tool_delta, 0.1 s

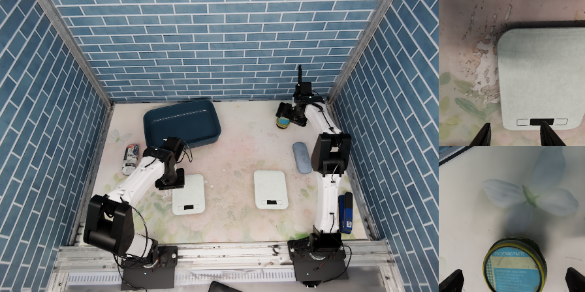R 310 922 705, -16 90 41, 93 28 -25, 91. L -190 888 348, 1 100 2, 100 -1 9, 42. Camera 980, -1 86 51, 100 1 0

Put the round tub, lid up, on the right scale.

R492501521499499500501 L525471502501498506515
